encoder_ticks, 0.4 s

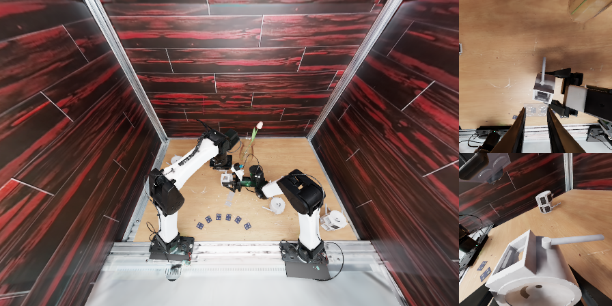R joints 35 120 49 54 -46 10, 313 67 83, 13 97 -22, 90 -20 -38, 72. L joints -36 112 113 -84 -4 -36, 322 88 193, 14 0 -99, 0 -100 0, 32. Camera -58 26 795, 63 4 -78, 5 -100 -1
2447,3410,2606,2659,1527,2167,72,1637,3320,3329,1088,2000,1640,32

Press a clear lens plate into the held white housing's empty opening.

2434,3490,2687,2804,1443,2294,31,1637,3320,3329,1088,2000,1640,27
